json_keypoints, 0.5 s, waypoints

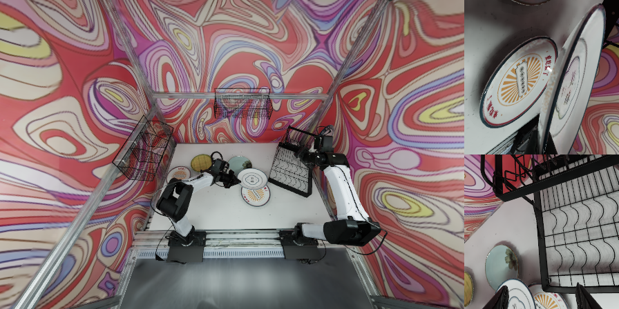R 352 -318 299, 66 3 -75, -47 -75 -45, 60. L 296 15 117, 7 -81 -58, 40 -51 77, 5. Camera -120 63 892, 64 -1 -77, 0 -100 0
{"right": {"points": [272.7, -322.1, 389.5, 371.0, -287.8, 317.6, 333.1, -348.1, 281.4]}, "left": {"points": [287.5, 112.8, 185.9, 300.8, 8.7, 126.3, 291.1, 21.3, 107.3]}}

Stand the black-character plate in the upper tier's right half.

{"right": {"points": [257.6, -299.5, 345.1, 328.9, -221.2, 275.9, 292.5, -272.3, 226.6]}, "left": {"points": [305.2, 79.4, 205.1, 332.0, -26.5, 154.3, 324.2, -18.5, 137.7]}}
